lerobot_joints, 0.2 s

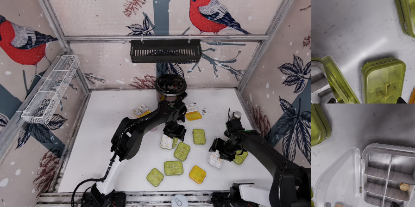R joints 1 71 41 -53 -16 29, 208 -253 63, 12 28 -95, -43 -85 -31, 59. L joints -44 129 110 -64 20 -14, 296 -59 67, -15 -30 -94, -48 -81 34, 59. Camera -133 59 872, 65 0 -76, 0 -100 -1
{"right_j1.pos": 1.2, "right_j2.pos": 71.3, "right_j3.pos": 40.9, "right_j4.pos": -52.7, "right_j5.pos": -15.7, "right_j6.pos": 29.3, "right_grip.pos": 65, "left_j1.pos": -44.0, "left_j2.pos": 129.4, "left_j3.pos": 109.7, "left_j4.pos": -64.5, "left_j5.pos": 20.2, "left_j6.pos": -14.3, "left_grip.pos": 65}

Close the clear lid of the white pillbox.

{"right_j1.pos": -1.3, "right_j2.pos": 71.4, "right_j3.pos": 41.5, "right_j4.pos": -58.1, "right_j5.pos": -5.0, "right_j6.pos": 25.2, "right_grip.pos": 66, "left_j1.pos": -40.0, "left_j2.pos": 128.9, "left_j3.pos": 109.4, "left_j4.pos": -68.8, "left_j5.pos": 14.2, "left_j6.pos": -13.0, "left_grip.pos": 66}
